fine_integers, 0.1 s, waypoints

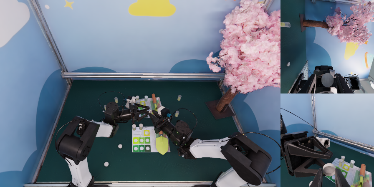R 322 -6 206, 76 65 1, 65 -76 0, 21. L 341 18 203, 22 -98 4, 8 6 100, 35. Camera -129 64 895, 65 -1 -76, 0 -100 1
32237,-626,20568,-18040,-6610,-18183,2143,34108,1806,20334,15152,2380,1027,3543

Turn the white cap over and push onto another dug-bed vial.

32231,-632,20655,-18034,-6580,-18181,904,33364,1101,20784,15081,2317,1091,3586
